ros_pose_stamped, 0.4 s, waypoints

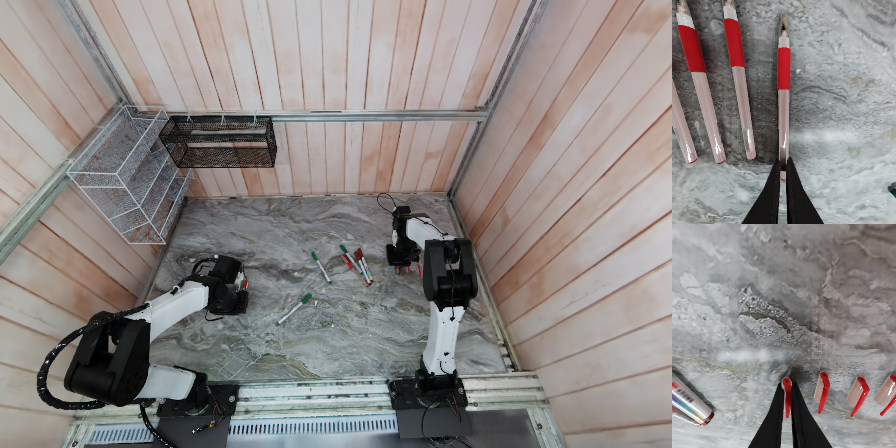R 387 -288 18, 1 0 -100, -2 -100 0, 9. L 249 244 20, 20 -2 -98, -4 -100 1, 8. Camera -122 -56 889, 63 -2 -78, -3 -100 0
right_pose: {position: {x: 0.3873, y: -0.2884, z: 0.0181}, orientation: {x: 1.000, y: -0.012, z: 0.007, w: 0.002}}
right_gripper: {position: 0.0089}
left_pose: {position: {x: 0.2486, y: 0.2439, z: 0.0203}, orientation: {x: 0.995, y: -0.021, z: 0.101, w: 0.008}}
left_gripper: {position: 0.0076}

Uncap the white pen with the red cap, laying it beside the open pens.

right_pose: {position: {x: 0.3808, y: -0.2906, z: 0.0145}, orientation: {x: 1.000, y: -0.005, z: -0.008, w: -0.003}}
right_gripper: {position: 0.0000}
left_pose: {position: {x: 0.2620, y: 0.2461, z: 0.0156}, orientation: {x: 0.993, y: -0.007, z: 0.121, w: -0.002}}
left_gripper: {position: 0.0000}
